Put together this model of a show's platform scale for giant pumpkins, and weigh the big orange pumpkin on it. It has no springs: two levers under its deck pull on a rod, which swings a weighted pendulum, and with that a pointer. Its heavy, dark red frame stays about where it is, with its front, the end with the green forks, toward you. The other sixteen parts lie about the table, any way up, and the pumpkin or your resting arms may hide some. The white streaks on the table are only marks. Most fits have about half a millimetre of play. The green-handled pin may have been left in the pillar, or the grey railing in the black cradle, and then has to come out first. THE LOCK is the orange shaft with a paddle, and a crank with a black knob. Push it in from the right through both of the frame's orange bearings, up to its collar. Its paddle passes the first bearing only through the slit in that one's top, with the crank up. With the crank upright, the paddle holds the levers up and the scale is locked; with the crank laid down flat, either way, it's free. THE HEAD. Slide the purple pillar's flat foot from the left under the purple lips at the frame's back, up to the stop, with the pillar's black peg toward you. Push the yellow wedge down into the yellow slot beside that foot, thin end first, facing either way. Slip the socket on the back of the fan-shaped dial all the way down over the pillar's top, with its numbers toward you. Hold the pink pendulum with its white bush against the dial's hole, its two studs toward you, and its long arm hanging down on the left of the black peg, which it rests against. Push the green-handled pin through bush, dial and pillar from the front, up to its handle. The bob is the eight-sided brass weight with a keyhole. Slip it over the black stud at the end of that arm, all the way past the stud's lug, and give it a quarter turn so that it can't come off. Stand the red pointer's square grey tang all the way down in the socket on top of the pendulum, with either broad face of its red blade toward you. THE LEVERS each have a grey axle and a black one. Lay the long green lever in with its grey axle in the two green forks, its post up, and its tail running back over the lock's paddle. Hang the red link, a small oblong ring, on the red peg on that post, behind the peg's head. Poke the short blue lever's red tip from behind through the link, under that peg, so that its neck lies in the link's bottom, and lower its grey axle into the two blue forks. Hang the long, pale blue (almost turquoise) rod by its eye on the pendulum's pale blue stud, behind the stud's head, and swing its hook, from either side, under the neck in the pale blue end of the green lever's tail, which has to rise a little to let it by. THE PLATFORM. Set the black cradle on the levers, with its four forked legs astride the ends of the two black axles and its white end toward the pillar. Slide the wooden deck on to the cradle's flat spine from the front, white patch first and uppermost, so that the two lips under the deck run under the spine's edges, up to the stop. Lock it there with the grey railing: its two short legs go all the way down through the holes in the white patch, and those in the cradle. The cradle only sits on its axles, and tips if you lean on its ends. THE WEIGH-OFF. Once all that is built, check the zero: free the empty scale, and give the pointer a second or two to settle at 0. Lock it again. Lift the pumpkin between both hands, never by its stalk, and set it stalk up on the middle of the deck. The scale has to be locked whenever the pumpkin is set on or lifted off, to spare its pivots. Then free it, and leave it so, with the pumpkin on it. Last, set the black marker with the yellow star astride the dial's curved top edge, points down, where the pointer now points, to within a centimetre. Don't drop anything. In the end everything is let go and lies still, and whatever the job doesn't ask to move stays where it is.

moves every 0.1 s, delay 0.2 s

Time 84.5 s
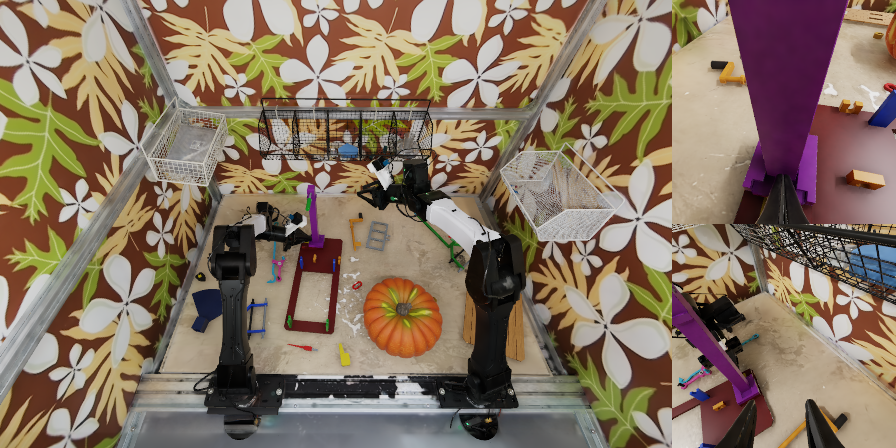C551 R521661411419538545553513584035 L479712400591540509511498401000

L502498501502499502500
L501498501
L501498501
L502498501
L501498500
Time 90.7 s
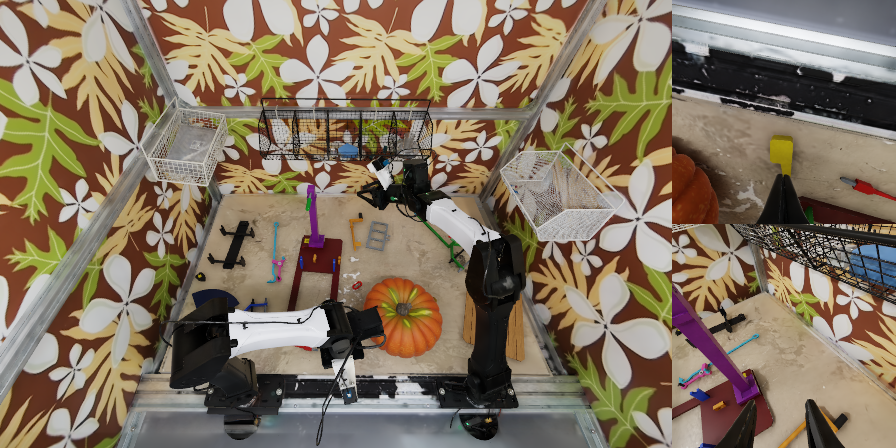C551 R521661411419538545553513584035 L509705295509599494402508483000

L497513511505500509500
L496514510504499508500
L497515510504499507500
L497513510504499506500
L496511510503499506500
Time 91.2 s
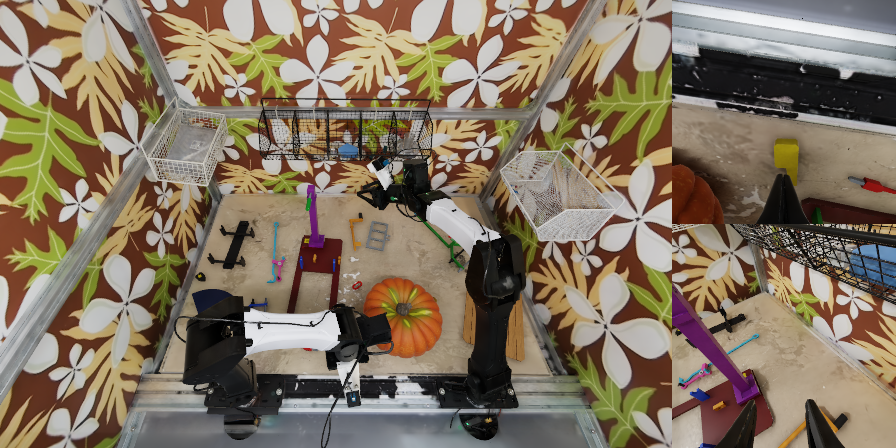C551 R521661411419538545553513584035 L510707295505600497401504486000

L495510510503499506500
L494510509503499506500
L494510509503498506500
L494510509503498506500
L494509508502499506500
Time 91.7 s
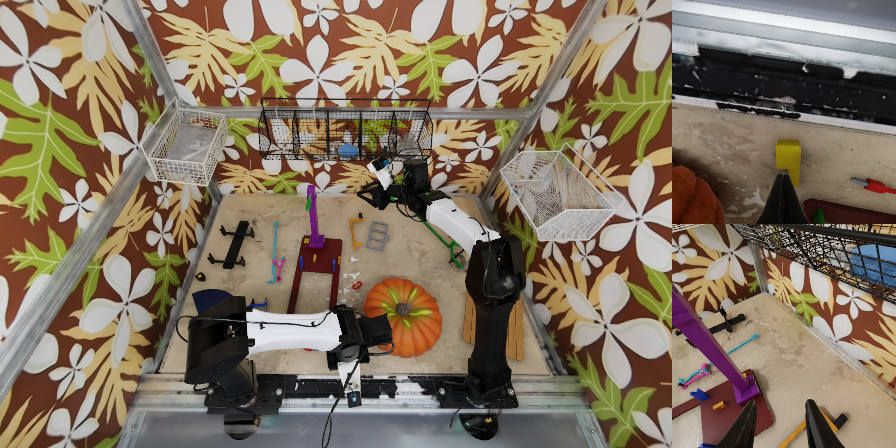C551 R521661411419538545553513584035 L511708296504600498401504486000

L496505506501499504500
L499501504
L501498503
L501498501
hold
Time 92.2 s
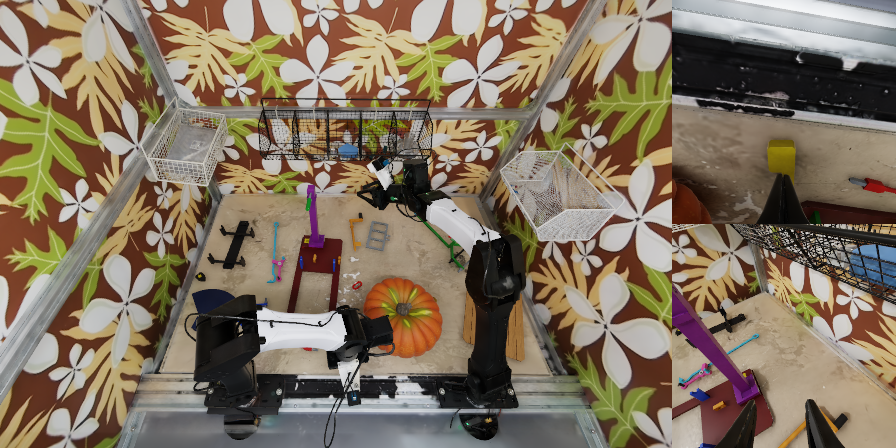C551 R521661411419538545553513584035 L509710297500600500401500485000

hold
hold
L498504504500499500540
L497509509501499500540
L497514508501499500531
L498518504501500500507
